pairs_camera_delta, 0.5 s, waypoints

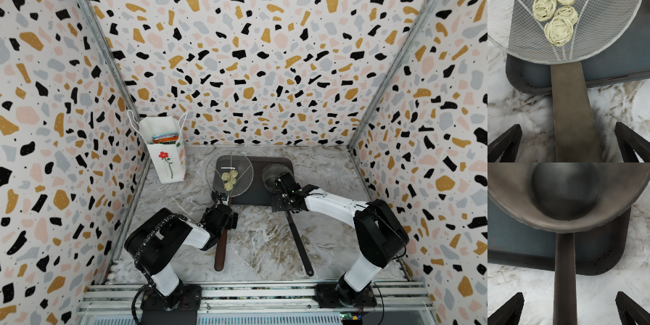R 179 180 938, -4 25 97, 100 -7 6, 92. L -87 220 954, 11 -18 98, 98 16 -8, 92. Camera 901, 2 -64 -77

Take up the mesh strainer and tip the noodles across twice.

R: position x=+34 y=-56 z=-77 rotation rx=+1.9 ry=-0.8 rz=+0.7 grip=+1 | L: position x=-31 y=-46 z=-72 rotation rx=+0.6 ry=+0.3 rz=-0.3 grip=+1
